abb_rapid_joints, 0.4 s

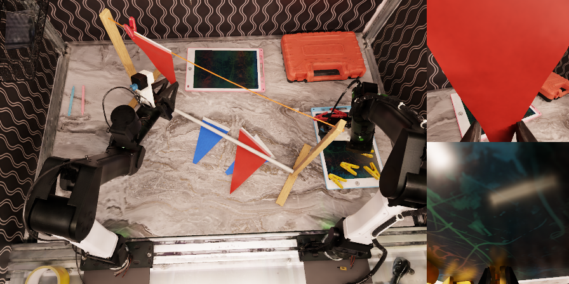R joints -13 106 66 -52 20 -82, 286 -432 24, -13 -32 -94, 93 -36 -1, 14. L joints -15 100 37 63 18 -14, 437 137 191, 84 -54 0, -53 -82 24, 34. Camera -7 29 866, 37 -1 -93, -4 -100 -1
T_ROB_R: MoveAbsJ [-13.4,106.2,66.1,-52.3,19.5,-81.8], vmax, fine, tool0;
T_ROB_R: g_MoveTo 14.1;
T_ROB_L: MoveAbsJ [-14.8,99.6,37.2,63.2,18.5,-14.4], vmax, fine, tool0;
T_ROB_L: g_MoveTo 33.8;

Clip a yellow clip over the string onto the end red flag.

T_ROB_R: MoveAbsJ [-9.4,100.3,83.2,-71.1,7.4,-76.1], vmax, fine, tool0;
T_ROB_R: g_MoveTo 0.0;
T_ROB_L: g_MoveTo 27.8;
